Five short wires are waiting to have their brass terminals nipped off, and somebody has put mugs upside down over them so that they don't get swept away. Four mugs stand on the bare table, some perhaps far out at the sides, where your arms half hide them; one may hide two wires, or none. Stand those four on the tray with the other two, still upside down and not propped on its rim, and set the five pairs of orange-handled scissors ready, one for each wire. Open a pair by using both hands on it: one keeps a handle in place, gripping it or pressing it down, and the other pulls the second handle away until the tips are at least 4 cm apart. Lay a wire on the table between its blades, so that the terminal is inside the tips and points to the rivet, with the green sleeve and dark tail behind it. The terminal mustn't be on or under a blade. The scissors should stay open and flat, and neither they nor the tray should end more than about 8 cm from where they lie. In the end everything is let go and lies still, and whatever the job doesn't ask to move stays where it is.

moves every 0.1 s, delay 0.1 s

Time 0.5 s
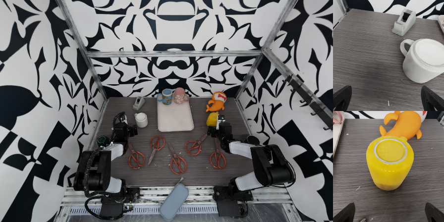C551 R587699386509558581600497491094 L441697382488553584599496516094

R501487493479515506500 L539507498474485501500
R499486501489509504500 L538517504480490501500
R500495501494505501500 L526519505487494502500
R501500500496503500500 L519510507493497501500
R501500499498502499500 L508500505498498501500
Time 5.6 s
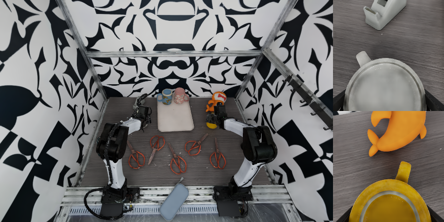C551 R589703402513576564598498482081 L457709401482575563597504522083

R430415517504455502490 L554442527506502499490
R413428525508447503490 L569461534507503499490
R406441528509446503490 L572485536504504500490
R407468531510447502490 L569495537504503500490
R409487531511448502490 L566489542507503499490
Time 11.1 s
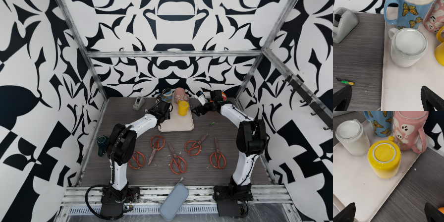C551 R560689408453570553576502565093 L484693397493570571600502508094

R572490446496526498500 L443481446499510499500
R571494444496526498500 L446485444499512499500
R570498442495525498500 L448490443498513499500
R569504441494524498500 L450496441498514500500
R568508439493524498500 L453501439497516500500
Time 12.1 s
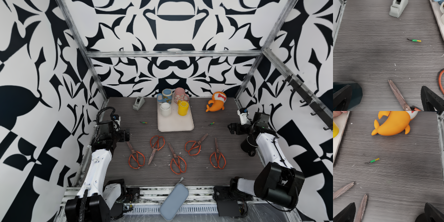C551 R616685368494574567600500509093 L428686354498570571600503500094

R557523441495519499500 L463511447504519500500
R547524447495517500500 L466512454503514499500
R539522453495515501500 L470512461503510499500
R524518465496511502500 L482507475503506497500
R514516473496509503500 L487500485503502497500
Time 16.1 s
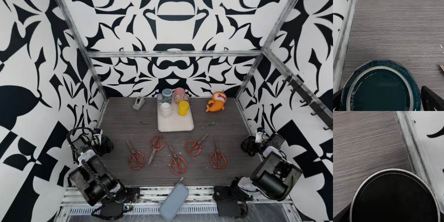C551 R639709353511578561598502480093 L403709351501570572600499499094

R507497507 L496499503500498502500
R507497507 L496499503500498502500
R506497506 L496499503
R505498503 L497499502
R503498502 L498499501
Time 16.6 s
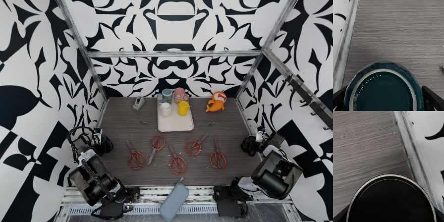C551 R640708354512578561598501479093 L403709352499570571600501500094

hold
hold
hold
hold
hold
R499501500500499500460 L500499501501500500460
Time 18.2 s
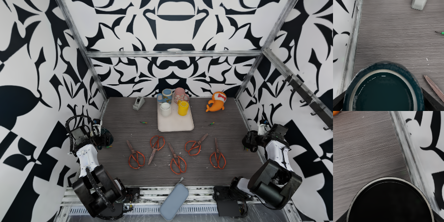C551 R631690357515578560597498477081 L413690359503570572600503492079

R436494507503515502490 L572489534502514499490
R437497513504513501490 L569486536504515500490
R439492520506511500490 L568482541506515501490
R439489528508509500490 L568477545508516501490
R440488535508508500490 L570474548510517500490
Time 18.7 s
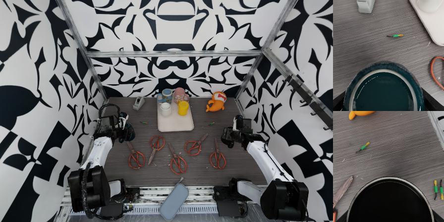C551 R596693362512582557598500480081 L447693369525575561593498464079

R442483544509507500490 L571475547510518499490
R441478550510506500490 L573477546510518499490
R443477555510505500490 L576478546511519498490
R444479556509505500490 L578477548513520497490
R447481557509505499490 L579475551515520496490
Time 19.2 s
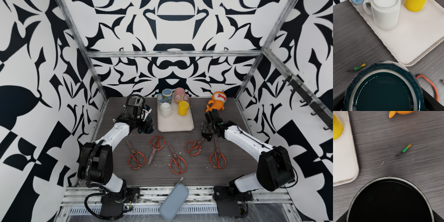C551 R567694378510583556599499484081 L478694383541575552580498440079

R449482557509505499490 L581473552517520494490
R448481560511504500490 L572479548517517493490
R448479562512504501490 L562486543517515493490
R455488556513504502490 L539499531515509494490
R464498548514503503490 L522507523513505495490
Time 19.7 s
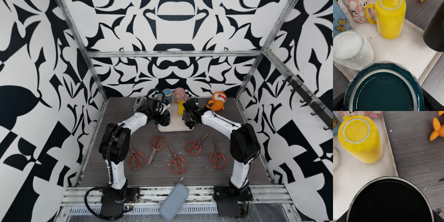C551 R543694398508580560599501486081 L501697397552570549568501427079

R482509530511504501490 L509508513509503497490
R494513521509504501490 L503510506505502498490
R501508513507504500490 L501509501502502500490
R504505508506503499490 L499509498500502501490
R507506503503503498490 L500502500
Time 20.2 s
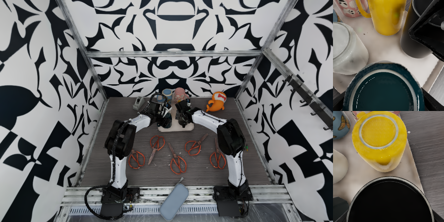C551 R535705405506579561599502487081 L503708398552571547567500426079

R508509500501503497490 L501497501502502499490
R508504501502503497490 L501497501502502499490
R507500502503503498490 L501497501502502499490
R507500502503503498490 L501497501502502499490
R507500502502503498490 L501497501502502499490
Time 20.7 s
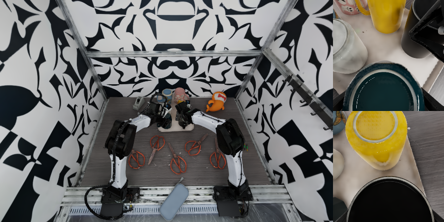C551 R536707404507579560599501487081 L503708398552571547567500426079

R507500502502503498490 L501497501502502499490
R507500502502503498490 L502497501
R507500502502503498490 L502497501
R506500501502502498490 L502497501
R505500501 L502497501
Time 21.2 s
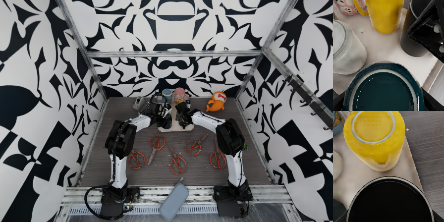C551 R537707405509578562599501485081 L503708398553571547566501424079

R503499500 L501497501
R502499499 L501497502
L500497502
L500497502
L501497502
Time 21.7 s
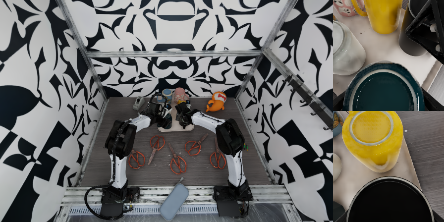C551 R537707405509578562599500485081 L504708398554570547565500424079

L501497502
L500497501
L500498502
L500498501
L500498501
L500498501
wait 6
R501500499499500500514 L500498501501500500516
R501500499499500500513 L500499501501500500516
R500500499499500500512 L500499501501500500515
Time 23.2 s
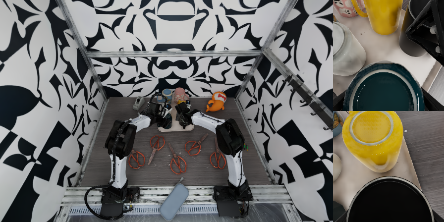C551 R537707404510578562599500484087 L504707398554569548565501424086

R498499500 L498503497
R495492496 L491501490496499502500
R493486492 L485496486496500502500
R492474482 L476485476495500503500
R491464474 L467479467494500503500
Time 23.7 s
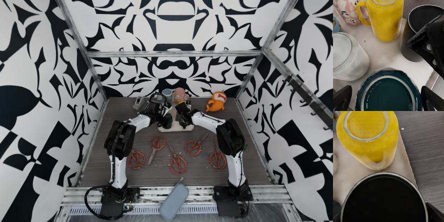C551 R538705402511578561599498484092 L503702399555566550565503424094

R495463465501497503500 L459478462492497503500
R500468460501494505500 L457480461490494504500
R519488455499490505500 L485496459488487503500
R530503455497486506500 L514512457487482502500
R538515452495484506500 L541532450484480502500
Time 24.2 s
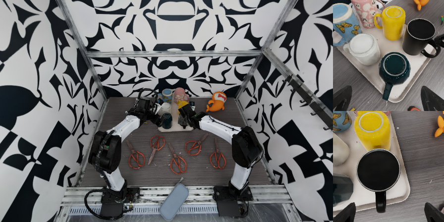C551 R544695384505579561600500491092 L495686388552566555572502430094

R542517454495484506500 L555540447483480502500
R540516453496482506500 L553539450484479503500
R537515451495480507500 L549537455486478504500
R535515450495478507500 L547542456485478506500
R535516448494477507500 L548545457485478507500
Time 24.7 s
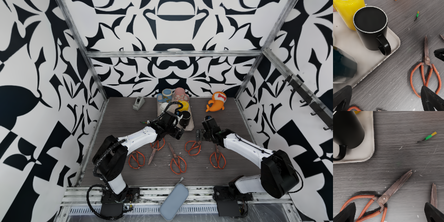C551 R566702363496584554600503503092 L523693367548573549577491437094

R532518445494474507500 L547543456485479509500
R531519441494472507500 L545541455486480510500
R530517443495473507500 L543540455487481511500
R530514446497474507500 L542541455488482512500
R528511457498480507500 L537539461490485512500
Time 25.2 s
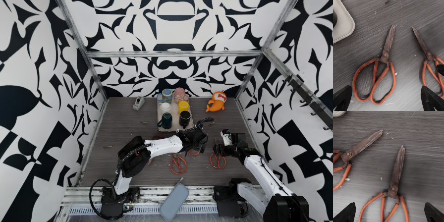C551 R592708341485586549598507517092 L556702345541581541585483449094

R525510465499486507500 L532537466492488512500
R516507478500492507500 L519531479496491510500
R512505488500499507500 L511526488499494509500
R501503496500498507500 L496524497500495509500
R494501501501497507500 L489523501501496510500
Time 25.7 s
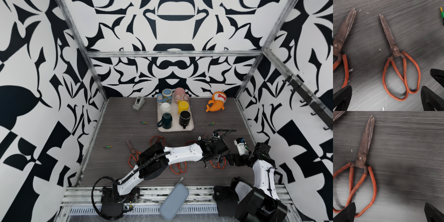C551 R606711331486587547599508515092 L573705335541583538586479454094

R490499503502496506500 L483524503501496511500
R490498503502496506500 L483524503501496511500
R490498503502497506500 L484524503501496510500
R490498503502497506500 L484524503501496510500
R491498503502497506500 L486522502501497509500
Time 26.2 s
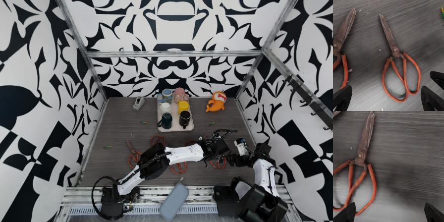C551 R605711331484587546598509517092 L572706335539584539587480455094

R494499502501498505500 L489516501500498507500
R496499502501499503500 L493508500500499504500
R499499501 L497503499
R501498501
R501499501
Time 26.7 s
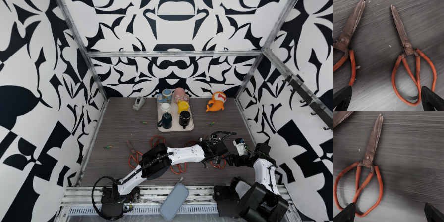C551 R603711332478586546597514519092 L569711336532586540589487457094

R502499501
R502499501
R502499501
R502499501
R502499501
R502499501
R502499501
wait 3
R499500501500500499460 L503500500500500499460
R496502501500500499460 L505502499500500500460
R492504502500501499460 L507504499500500500460
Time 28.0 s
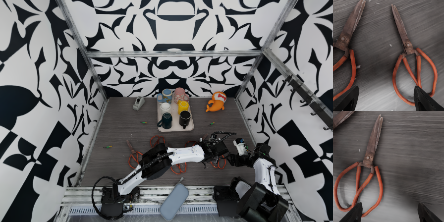C551 R603711332478586547597515519064 L569711335532586540589487457065

R490506501500501499475 L509506499500501500475
R488510500499501500484 L511505500500501499484
R488514497 L512504500
R488524497497502501500 L514511501
R488532498 L515520500
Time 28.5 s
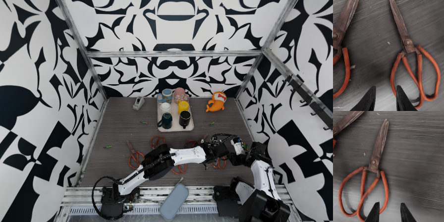C551 R599712333478585548597514519030 L571715335531587539589488456030

R493533498 L512523501
R498529500 L509521501
R503519503501502498500 L507512502
R502514502 L505507502
R501509501 L504505501
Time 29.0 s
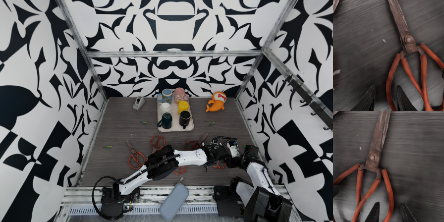C551 R597721333478586547597516517030 L573722335532586539589487456030

R500507499 L502505501
R499508497 L501505500
R498508496 L501505500
R497509495 L501505500
R497507495 L500504500
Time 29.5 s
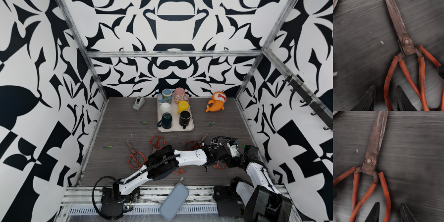C551 R597722333479585548597514517030 L574723335533586540589487456030

R499504497 L501502500
hold
hold
hold
hold
L501498501
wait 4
R500501500500500500477 L501499500500500500477
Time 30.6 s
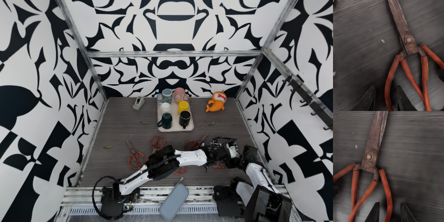C551 R597723332479586547598514517030 L574724335532586539589487456030

R500501500500500500477 L501499500500500500477
R500500500500500500489 L501498500500500500490
L500498500
L499498502500504500500
L497498504500508500500
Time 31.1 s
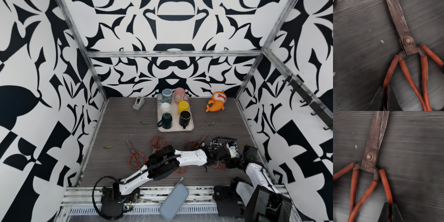C551 R597723332479586547598514517006 L574724335532586539589487456008

L495498508501517500500
L493498510501525500500
L490498515501533500500
R498500500 L489498518501538501500
R497500500 L490498518502538501500
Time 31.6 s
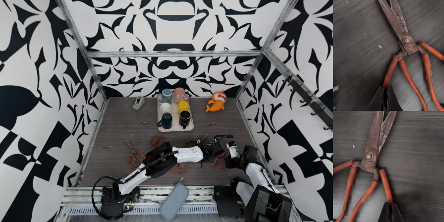C551 R598723333481586547598513517006 L572724339542586529575486435008

R497500499 L491497516502537501500
R497500499 L493497511503529501500
R497501499 L495497507503523500500
R498501498 L497497503502515500500
R498500499 L498497501502510500500
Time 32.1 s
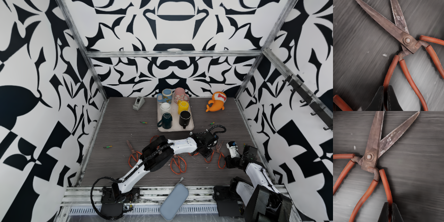C551 R597723333480586548598513517006 L570724344549586516552486416008

L499497500501506500500
L499497499501505500500
L499497499501504500500
L499497499500504500500
L500497499500503500500
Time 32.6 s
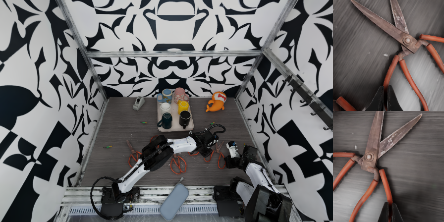C551 R597723333480586547598514517006 L570724345549586516549488414008

L500497498
L501497498
L501498498
L500498499
L500498499
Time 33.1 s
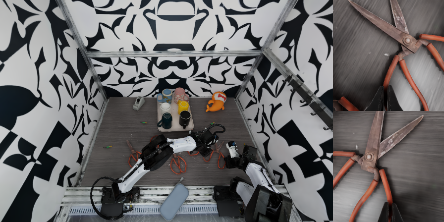C551 R597723333479586547597514518006 L569724345549586515548488413008

L500498499
R501501499500500500523 L500498499499500499522
R501501499500500500523 L500498499499500499522
R501500500500500500514 L500494500500500500513
R502500502 L500490501
R502490502 L500483503
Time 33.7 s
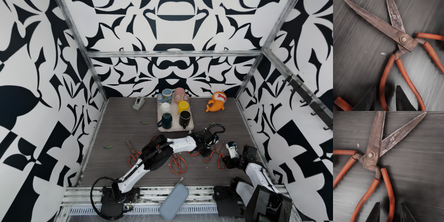C551 R596723332478586546597515518028 L569724344549587512546486412029

R503480502 L500476504
R499463505500502499500 L497463505502498499500
R496448510500503499500 L493451505502497498500
R474462523486514501500 L472457514505486495500
R454485530471526505500 L452468523508474492500
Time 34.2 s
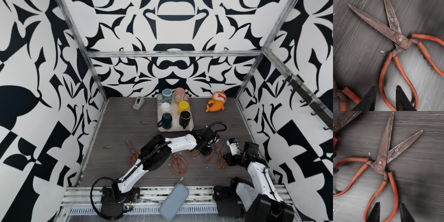C551 R593710336478586546597515519028 L568715343549586512547486413029

R439505527459537507500 L434487531509464492500
R441510524457549504500 L433498541510458491500
R448501522465550500500 L447499543512460489500
R450495521471546500500 L457495540512463488500
R465496513477536500500 L472488533512471489500
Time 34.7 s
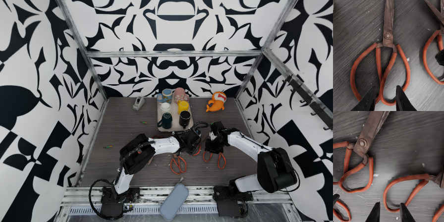C551 R564714345479598503594521474028 L541717349542584535576489436029

R477499505482527500500 L482484528510478490500
R489498499488517499500 L491484522509484492500
R495496499494510499500 L494487517507489494500
R498496501497506499500 L494490513506491496500
R499497502499503499500 L494492511505493497500
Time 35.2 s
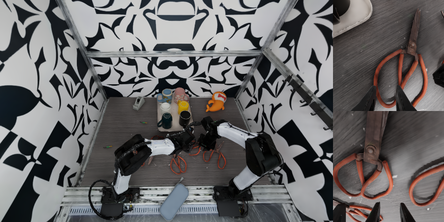C551 R559714345479597492586515451028 L538715353542579545583487446029

R499497503 L494492511504493498500
R499497504 L494492510504493498500
R499497504 L495493509503494498500
R500499502 L496495506503496499500
L498499503
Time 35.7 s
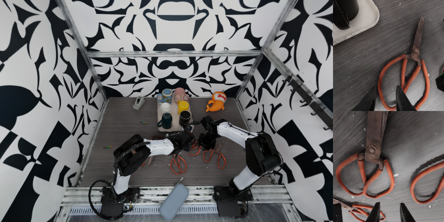C551 R558713346478597492585515450028 L537713356541576550586487450029

hold
hold
L500502499
L500502498
L500502498
L501502498
L501501499
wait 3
R500505500 L500506499
R499510500 L500511500
R498521499 L499522500499501500500
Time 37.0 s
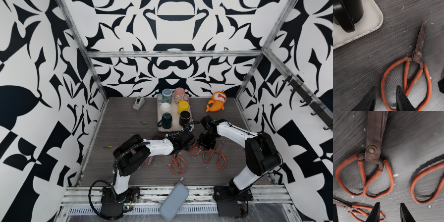C551 R558714346479597492585514450028 L537713356540575552586488451029

R498529499 L499531500
R499528499 L499533500
R499521502 L499530500
R498512505503502501500 L501520501
R498509504503502501500 L502514502
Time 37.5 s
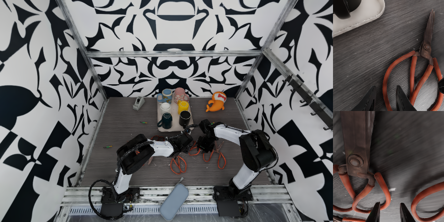C551 R558722345480597490586513450028 L536720356540576551586488451029

R499507502 L501512501
R500506500 L499513500
R500504499 L498513500
R501504499 L498513500
R501503498 L498513499
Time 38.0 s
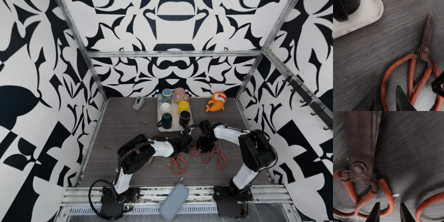C551 R558723346479597492585514449028 L537720356541574553586487451029

L498513499
L498512499
L499507499
L500502500
hold
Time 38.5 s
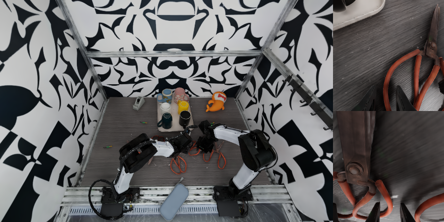C551 R558724345479597492585514449028 L536724356540576551586487451029

hold
R500500500500499500478 L500499500500501500478
R500500500500499500478 L500500500500501500478
R500500500500500500489 L500499500500500500490
L499500498
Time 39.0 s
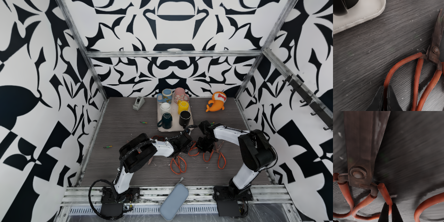C551 R558724345479597492585514449006 L536723357541575552586487451007

R500499502 L499500500500505501500
R500499502 L498500505500510501500
R500499502 L499500510500517501500
R500500502 L499500514500522501500
R500500502500500500507 L501500517501528502500
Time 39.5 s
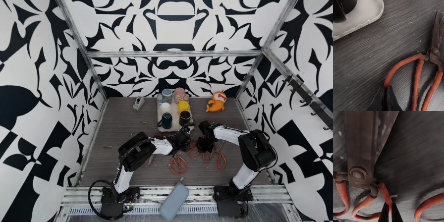C551 R557724345479597492585514449006 L536723360547575546580486442007

L503501520501532502500
L505502520501535503500
L506502519501536503500
L505502513501530503500
L503503506500523503500
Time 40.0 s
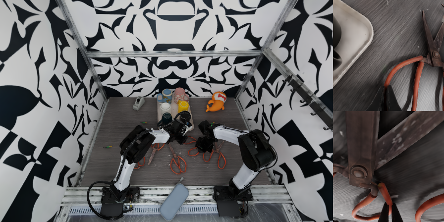C551 R557724345479597492585514449006 L538722370561574526553486416007

L500503500500515502500
L497504497499509502500
L497504494499506502500
L497504494498505502500
L497504494498504502500
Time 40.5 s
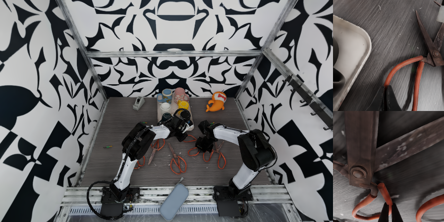C551 R557724345479597491585514450006 L538722372563574523545489411007

L497504494497504502500
L497504494497503502500
R502499501 L498504494497503501500
R502499501 L498504494497502501500
R502499501 L499504494497501501500
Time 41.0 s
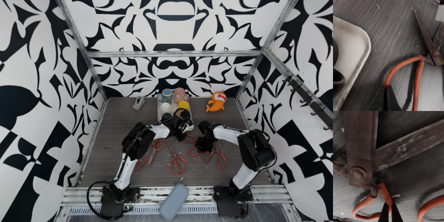C551 R557724345478597491585515450006 L538722372563575521543490410007

R503499502 L499503495
R503499502 L499502496
R502499502 L500502496
R502499502 L500502497
R502499502 L500502497
R502499502 L500502497
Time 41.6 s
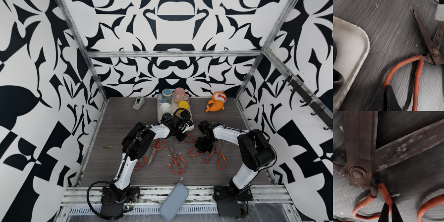C551 R557724344478597490585514450006 L538722372563575520542489410007

R502500502 L500502497
R502500502 L500502497
R502499502 L500502498
R502499502 L499502498
R502500502 L499502498
R502500502 L499502498
R502500502 L499502498
R502500502 L499502499
R502500502 L499502499
R501500502 L499502499
R501500502 L499502499
R501500502 L499501499
R501500502 L500501499
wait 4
R501500501500500500523 L499501500501500500522
R501500501501500500523 L499501500500500500522
